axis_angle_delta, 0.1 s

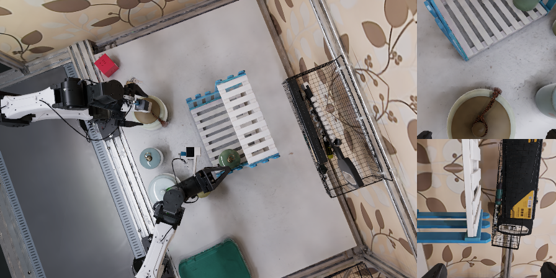R 360 -58 297, 100 8 2, -2 0 100, 76. L 174 228 222, 55 -34 -76, -52 -85 1, 90. Camera 326 3 1296, 2 5 -100, 93 -36 0

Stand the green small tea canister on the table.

right position: -1.1 -3.6 -0.3; rotation: -0.19 0.16 0.97 6.2; gripper: 7.7
left position: 3.6 -3.1 -0.2; rotation: -0.12 -0.36 -0.93 7.5; gripper: 9.0
